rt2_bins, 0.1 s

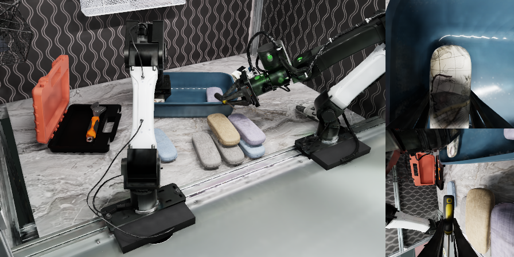R 182 -43 142, 44 77 -46, -11 -46 -88, 15. L 476 60 32, 36 -15 -92, -41 -91 -1, 62. Camera -608 517 667, 73 -41 -55, -48 -87 1

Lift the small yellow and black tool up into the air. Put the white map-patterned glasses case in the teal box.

0 127 140 129 133 126 129 255 128 127 128 127 128 128 46
